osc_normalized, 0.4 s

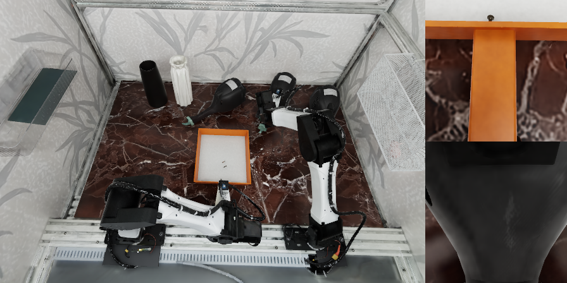R 545 -215 14, 66 -32 -68, -43 -90 0, 44. L 94 12 40, 61 1 -79, 1 -100 -1, 28. Camera -128 41 832, 53 1 -85, 3 -100 0

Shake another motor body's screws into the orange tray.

[-0.210, 0.023, 0.444, -0.094, 0.087, 0.329, 1.00, -0.006, -0.011, 0.147, 0.000, 0.000, 0.000, 1.00]
